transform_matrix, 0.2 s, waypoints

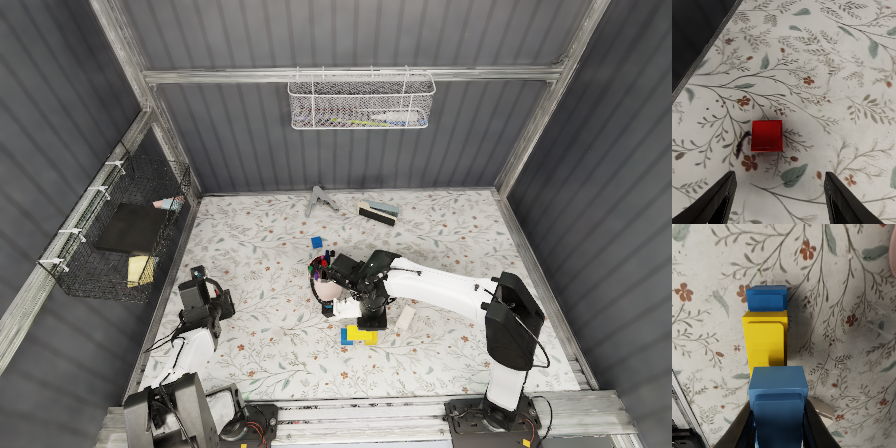R 199 -23 96, 0 -1 -100, 100 -3 0, 31. L 287 398 62, 67 23 -71, 31 -95 -1, 63. Camera -128 60 889, 63 -1 -77, -3 -100 -1
right matrix: 0.034 0.999 -0.001 0.199 0.999 -0.034 -0.010 -0.023 -0.010 -0.001 -1.000 0.096; gripper: 0.031
left matrix: 0.673 0.311 0.671 0.287 0.215 -0.950 0.225 0.398 0.708 -0.007 -0.706 0.062; gripper: 0.063

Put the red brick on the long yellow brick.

right matrix: 0.030 1.000 -0.003 0.199 0.999 -0.031 -0.014 -0.024 -0.014 -0.003 -1.000 0.096; gripper: 0.018
left matrix: 0.618 0.347 0.706 0.295 0.222 -0.938 0.267 0.409 0.754 -0.008 -0.656 0.075; gripper: 0.064
